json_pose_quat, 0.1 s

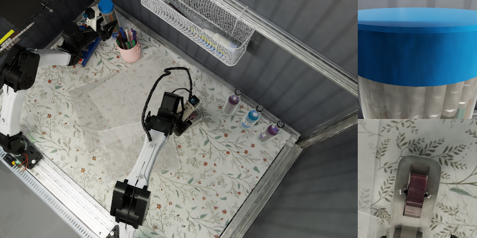R 498 -166 108, 50 -10 -86, -19 -98 1, 45. L 658 368 118, 99 -12 -1, -12 -99 0, 58. Camera 244 -343 1120, 23 18 -96, 62 -78 0
{"right": {"position": [0.498, -0.166, 0.108], "rotation": [0.030, 0.960, -0.090, 0.264], "gripper": 0.045}, "left": {"position": [0.658, 0.368, 0.118], "rotation": [0.044, 0.709, -0.041, 0.703], "gripper": 0.058}}

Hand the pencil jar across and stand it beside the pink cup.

{"left": {"gripper": 0.023}}
